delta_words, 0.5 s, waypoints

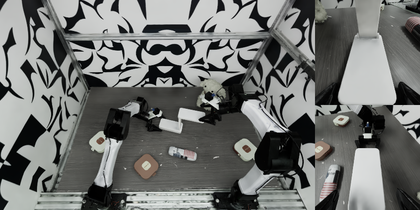R 236 677 496, -79 58 20, 25 1 97, 88. L 32 872 548, 91 35 -24, -25 0 -97, 89. Camera 885, 1 78 63, 100 -1 0

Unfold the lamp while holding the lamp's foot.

R open 1 L left 30 up 19 away 8 tipaway 0 open 1
